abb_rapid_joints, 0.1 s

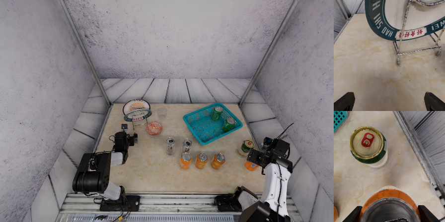R joints -37 52 43 -51 -5 -9, 194 -435 146, 45 -24 -86, -46 -89 1, 66. L joints 1 88 24 35 -5 0, 384 325 81, 87 9 -48, 8 -100 -6, 88. Camera -125 53 898, 66 1 -75, 0 -100 -1
T_ROB_R: MoveAbsJ [-37.1,52.1,42.6,-50.5,-4.7,-9.1], vmax, fine, tool0;
T_ROB_R: g_MoveTo 65.6;
T_ROB_L: MoveAbsJ [0.7,87.8,24.1,34.6,-5.1,0.5], vmax, fine, tool0;
T_ROB_L: g_MoveTo 88.2;

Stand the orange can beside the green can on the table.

T_ROB_R: MoveAbsJ [-37.5,49.9,36.6,-39.4,-7.1,-10.0], vmax, fine, tool0;
T_ROB_R: g_MoveTo 60.4;
